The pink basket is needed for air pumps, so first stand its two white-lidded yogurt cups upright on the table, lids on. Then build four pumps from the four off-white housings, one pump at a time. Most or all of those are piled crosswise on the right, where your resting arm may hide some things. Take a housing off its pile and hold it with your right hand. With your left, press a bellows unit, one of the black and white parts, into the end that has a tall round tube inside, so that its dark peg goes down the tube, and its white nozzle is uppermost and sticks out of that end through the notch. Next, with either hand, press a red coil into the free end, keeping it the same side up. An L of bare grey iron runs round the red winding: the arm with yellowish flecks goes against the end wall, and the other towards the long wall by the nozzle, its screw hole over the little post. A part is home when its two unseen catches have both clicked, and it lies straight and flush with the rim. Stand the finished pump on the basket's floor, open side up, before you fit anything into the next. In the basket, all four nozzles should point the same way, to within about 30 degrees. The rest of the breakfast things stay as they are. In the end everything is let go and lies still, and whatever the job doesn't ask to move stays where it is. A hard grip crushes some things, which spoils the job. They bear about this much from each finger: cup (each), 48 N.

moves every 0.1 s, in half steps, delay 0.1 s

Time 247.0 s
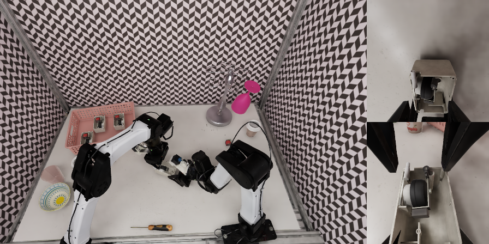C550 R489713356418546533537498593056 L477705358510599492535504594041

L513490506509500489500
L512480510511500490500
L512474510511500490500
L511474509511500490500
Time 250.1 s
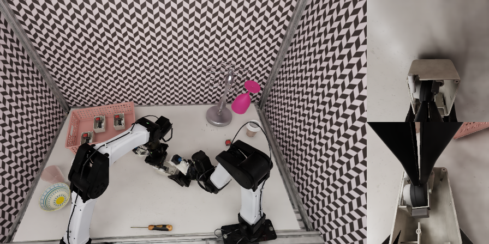C550 R489713357418546534537498593056 L478707358515599494535500594000

L488612464479504515500
L476656442467504522500
L464696420456506531500
L465684421457506530500
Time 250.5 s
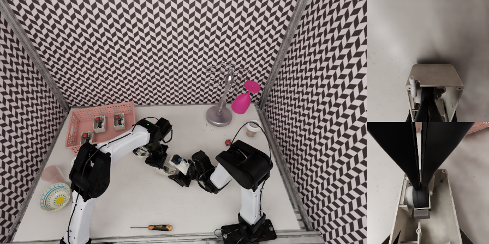C550 R489713357418546534537498593056 L478710359515599494535500594000

L500500500500500500500
L500500500500500500500
L499504497
L499506497
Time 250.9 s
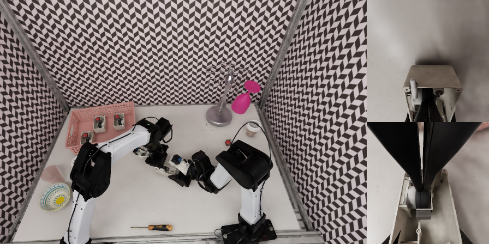C550 R489713357418546534537498593056 L478710359516599494535500594000

L487498501
L476490508
L456456505503510499500
L440422504507516497500
R498482499 L429418481521546490500
R499464497501500503490 L430420457535574482500
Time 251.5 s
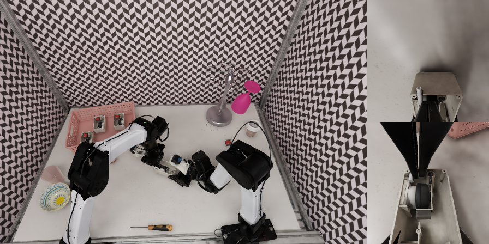C550 R489713357418546534537498593056 L474709359514599492538502593000

R501454503502480501490 L431444434545598482500
R499446509502462501490 L441466440554608480500
R495446516504442505490 L447484454560612481540
R487444513507428507490 L449488460564614482540
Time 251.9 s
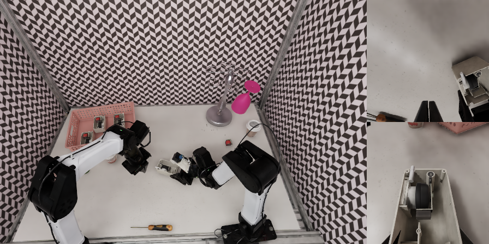C550 R492712358419552527532501595056 L459701346520598500573485567007

R482446503509418513490 L453484462571616486540
R476448496511412516490 L455480464575616487540
R477450492510412521490 L453480462579614492540
R479450489511412524490 L451480461579614496522
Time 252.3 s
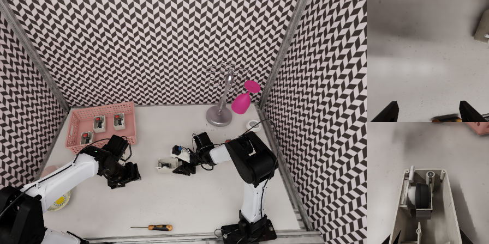C550 R492711363417555499501504600056 L447701336529595512594469516074

R482454488508414524490 L453482458582612503506
R486456489508416524490 L453484455584612506500
R490456486505426525490 L457486453582608510500
R495456482503436525490 L460486455581602512500
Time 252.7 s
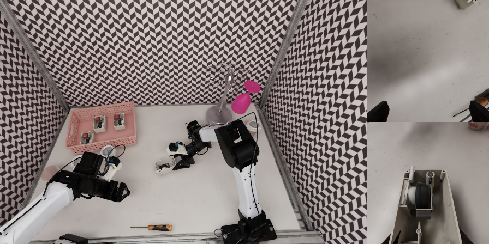C550 R489711367423554466461504592056 L436700327538589526588474461087

R499466480499456523490 L476490463565584511500
R495476485500474522490 L489494469549568508500
R493486493504488519490 L505494482533550504500
R487494506508494517490 L511496490521532501500
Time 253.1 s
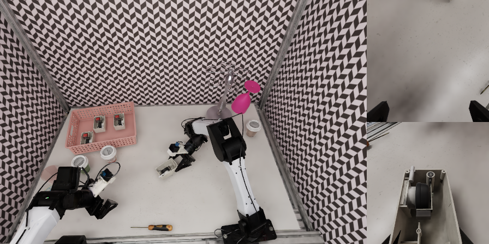C550 R490712364431549447442506581056 L430699322543582536570495428087

R483502515511498516490 L514496497514520497500
R484508518512500515490 L512496500510512495500
R487508520513500513490 L511498502510508495500
R487506520514500511490 L509496501508506495500
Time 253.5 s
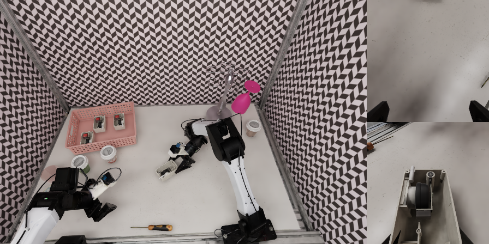C550 R490713363430546445441506580056 L430699321546582535562499422087

R487506520514500511537 L507496504508504495500
R487506520515500510537 L505494508507502497500
R487504520512500510531 L502496508
R486492522514500511500 L500498504
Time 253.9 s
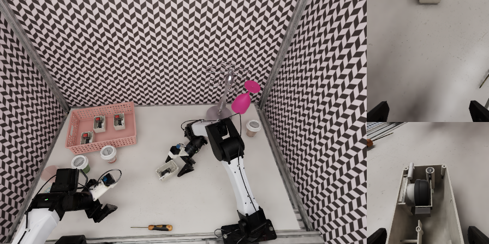C550 R490715362431546445440506580090 L431699321548580535560499420087

R487490520512500510500
R486490517511500509500
R489488514507500507500
R499474513504500505500
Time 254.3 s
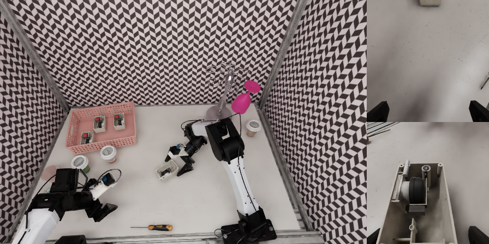C550 R489715364430547447440501580091 L431699322548580536560500420087

R507460514
R528432516497502501500
R546406520493504496500
R579390506486522470500
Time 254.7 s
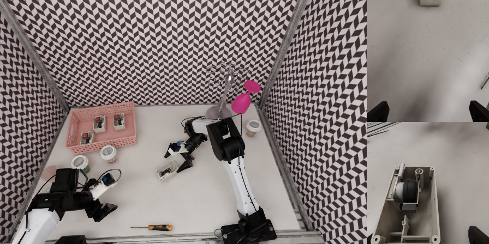C550 R490711368429547448440497580091 L431699322548580536560500420087

R605378489483536446500
R623378472477552425500
R627388470473564416500
R629428476470578414461
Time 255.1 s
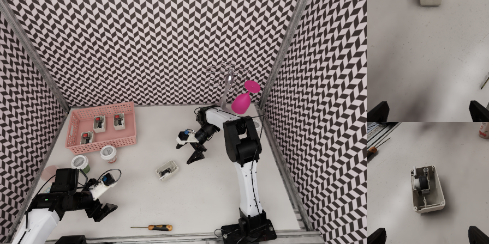C550 R503694369431560459456510589091 L431699322548580536560500420087

R632462480468586413461
R631488496469594418478
R626498512476598423500
R621502530485604431500
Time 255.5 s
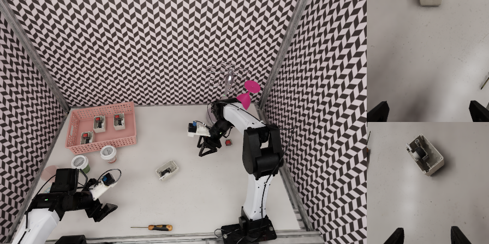C550 R521686369445580476502529596052 L431699322548580536560500420087

R617502544496606436500
R614500559505610444500
R612496570512612448500
R609496578519616455500
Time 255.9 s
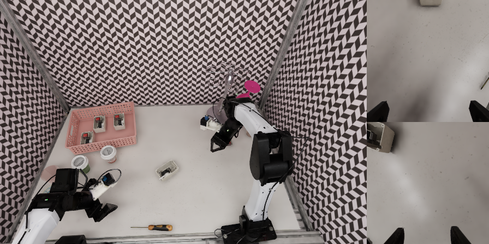C550 R535686374463592492549527583052 L431699322548580536560500420087

R609496582525616461500
R604526579531610470500
R597552579537604476500
R569576566532576483500
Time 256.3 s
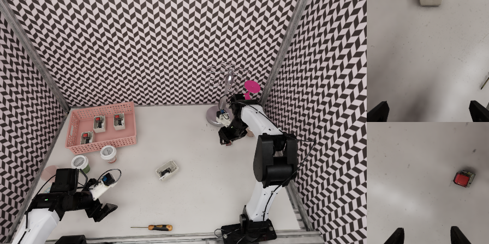C550 R549689383484598512588509547052 L431699322548580536560500420087

R544578564529550488500
R524556573526528493500
R515546576520518494500
R512526570517512496500
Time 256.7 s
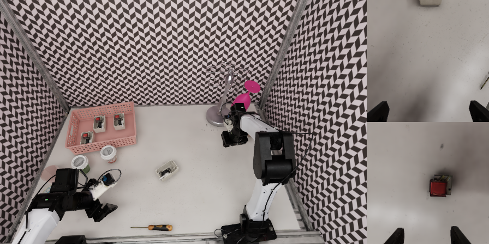C550 R556704389495597522598500521052 L431699322548580536560499420087

R511506564517510496500
R509488553517508496500
R509482541517506496500
R510484528512506496500
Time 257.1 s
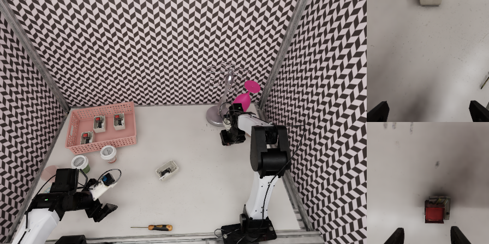C550 R556708395496597525598499519052 L431699322548580536561500420087

R509488523509506497500
R510488521509506497500
R510488521509506497500
R508490517508506498500
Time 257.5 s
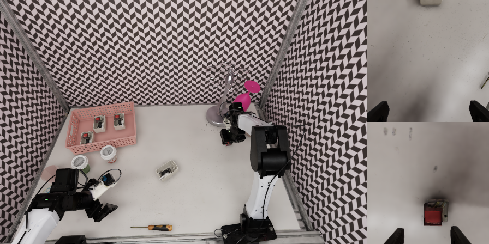C550 R557708396496596526598499518052 L431699322548580536561500420087

R506492513507504497500
R505494508
R504494505
R501496503
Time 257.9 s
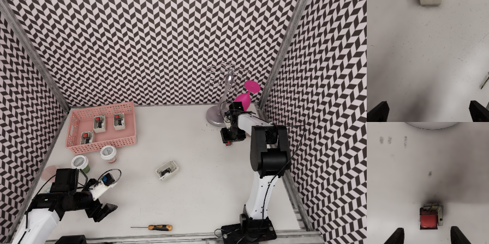C550 R557707397498596529599497516052 L431699322548580536561500420087

R500496500
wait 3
L501496503
L501496503
L501496503
L501494503
L501494503
L501494503
L501494503
L501494503
L501494503
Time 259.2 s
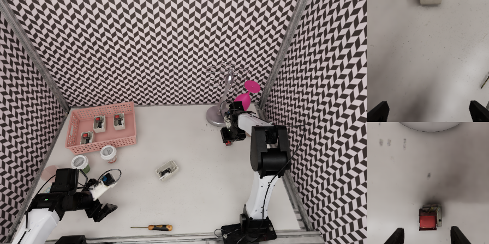C550 R557707398499596529599497516052 L431699322548580536561499420087

L501496503
hold
hold
hold
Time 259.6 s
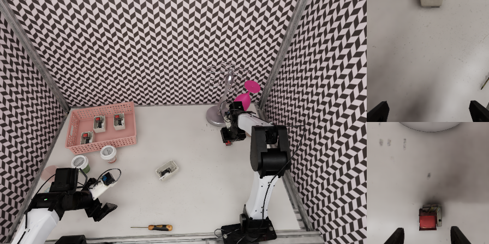C550 R558707398499596529599497516052 L431698322548580537561500420087

R503514502
R505528503
R506538506
R504546505
R501542506
R501540503
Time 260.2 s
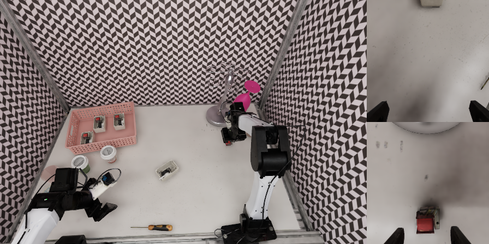C550 R558708398499595531599496515052 L431698322548580537561500421087

R500534500
R501530498
R501532498493500500500
R500528496493500500500
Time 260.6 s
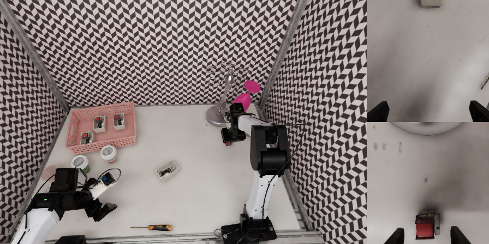C550 R558709399499595531599496515052 L431698322548580537561500421087

R500518496
hold
hold
hold
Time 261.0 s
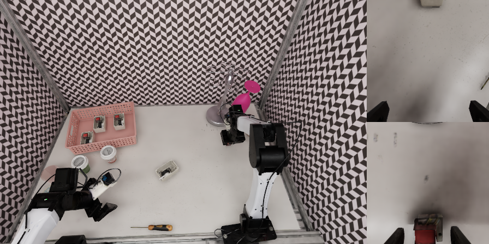C550 R558713398499596529599497515052 L431698322548580537561500421087

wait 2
R500498500500500500460
R500498500500500500460
R500498500500500500467
R500498500500498500473
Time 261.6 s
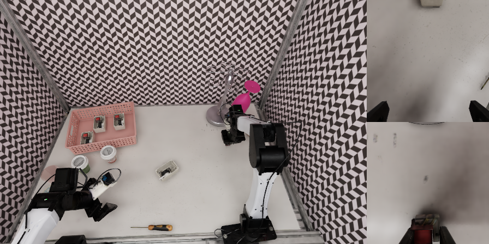C550 R558713398499596529599497515028 L431698322548580537561500421087

R500498500500500500473
R500498500500498500473
R499482497
R500468493
R497444467500502500490
R495420442
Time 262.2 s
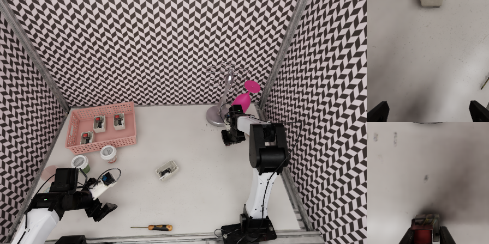C550 R558712398499596529599496516028 L431698322548580537561500421087

R459394435506518499490
R422386436508534495490
R387394439506548494490
R373404435504560493490
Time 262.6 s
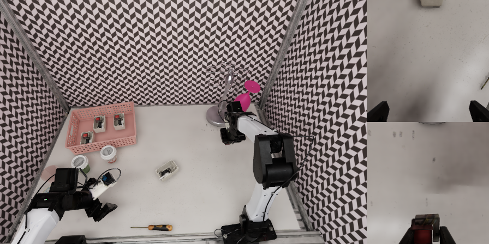C550 R555699391501595531599495511028 L431698322548580537561500421087

R376424437510574492490
R379438436515584491490
R380460432521590490490
R380476435524594489490
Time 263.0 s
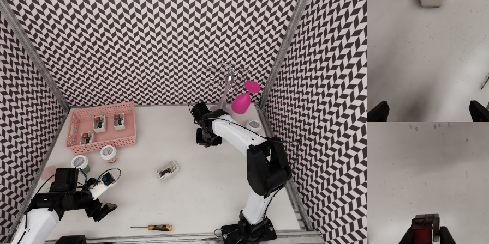C550 R525687379512594532599492487028 L431698322548580537561500421087

R383490439526594488490
R387494439529594488490
R389496440536592488490
R394500439539588487490
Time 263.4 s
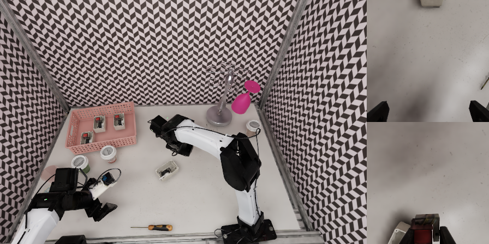C550 R502687370524591533590492456028 L431698322548580537561500421087

R438526453532570487490
R483546468524552485490
R521542485517534485490
R528528501513522487490
